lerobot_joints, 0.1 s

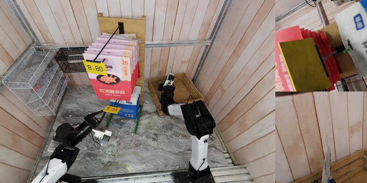R joints 14 117 64 58 31 6, 559 -261 215, 95 -30 5, -29 -94 -15, 14. L joints -16 49 24 30 30 114, 275 134 300, 68 -73 8, 38 26 -89, 2. Camera -94 -9 858, 66 -4 -75, -8 -100 -1
{"right_j1.pos": 13.8, "right_j2.pos": 117.3, "right_j3.pos": 63.9, "right_j4.pos": 57.6, "right_j5.pos": 30.8, "right_j6.pos": 6.4, "right_grip.pos": 15, "left_j1.pos": -16.5, "left_j2.pos": 48.7, "left_j3.pos": 23.6, "left_j4.pos": 30.5, "left_j5.pos": 29.7, "left_j6.pos": 113.8, "left_grip.pos": 2}

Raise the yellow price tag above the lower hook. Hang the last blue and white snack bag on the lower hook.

{"right_j1.pos": 13.8, "right_j2.pos": 117.2, "right_j3.pos": 63.9, "right_j4.pos": 57.5, "right_j5.pos": 30.7, "right_j6.pos": 6.4, "right_grip.pos": 0, "left_j1.pos": -16.5, "left_j2.pos": 48.7, "left_j3.pos": 23.6, "left_j4.pos": 30.5, "left_j5.pos": 29.7, "left_j6.pos": 113.8, "left_grip.pos": 2}
